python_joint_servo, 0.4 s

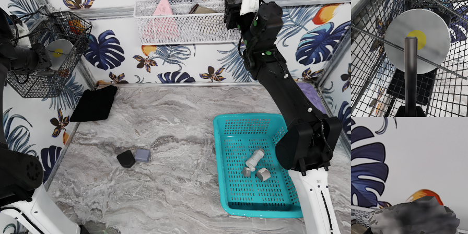R joints 15 147 153 15 -2 -2, 679 -117 439, 90 27 36, 27 -96 3, 57. L joints 21 110 129 -57 0 -1, 478 488 363, 73 29 -62, 37 -93 1, 9. Camera 0 -4 692, 61 12 -78, 8 -99 -9
right.servo_j([0.265, 2.564, 2.669, 0.264, -0.028, -0.034])
right.gripper.move(0.057)
left.servo_j([0.362, 1.914, 2.249, -0.996, 0.005, -0.020])
left.gripper.move(0.009)

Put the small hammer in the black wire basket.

right.servo_j([0.270, 2.570, 2.693, 0.301, -0.010, -0.017])
right.gripper.move(0.017)
left.servo_j([0.364, 1.917, 2.283, -0.950, -0.001, -0.013])
left.gripper.move(0.000)
